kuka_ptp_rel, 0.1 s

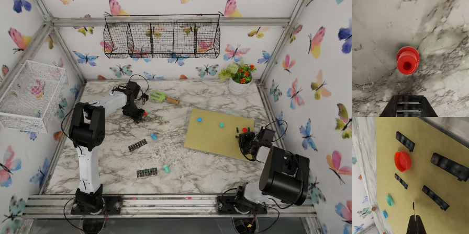R joints -23 82 23 9 -26 63, 305 -352 37, 71 18 -68, -67 -15 -73, 1. L joints -15 125 93 -48 3 16, 432 176 32, 17 -10 -98, -53 -85 -1, 31. Camera -142 -29 878, 57 0 -82, 0 -100 0

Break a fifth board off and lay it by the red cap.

R: GRIP(0.0)
L: PTP_REL {A1 0.07, A2 0.19, A3 0.12, A4 -0.04, A5 0.10, A6 0.07}
L: GRIP(20.2)
